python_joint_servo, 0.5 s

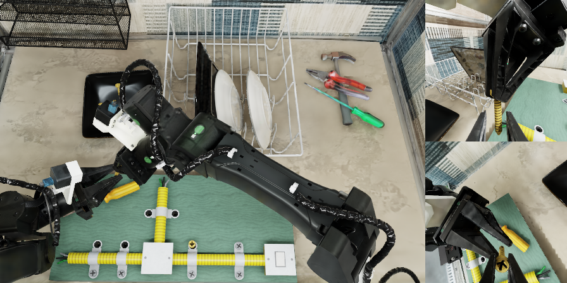R joints 53 115 108 -44 -22 6, 274 149 211, 4 69 -72, 82 -44 -37, 14. L joints 5 81 8 78 66 -4, 265 172 179, 48 -88 3, -88 -48 0, 21. Camera 14 -6 881, 42 -3 -91, -3 -100 2
right.servo_j([0.918, 2.001, 1.877, -0.765, -0.388, 0.106])
right.gripper.move(0.014)
left.servo_j([0.079, 1.419, 0.148, 1.366, 1.153, -0.073])
left.gripper.move(0.021)

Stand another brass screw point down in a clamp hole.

right.servo_j([0.967, 1.811, 1.564, -0.774, -0.147, 0.009])
right.gripper.move(0.000)
left.servo_j([0.089, 1.554, 0.427, 0.784, 1.014, 0.147])
left.gripper.move(0.022)
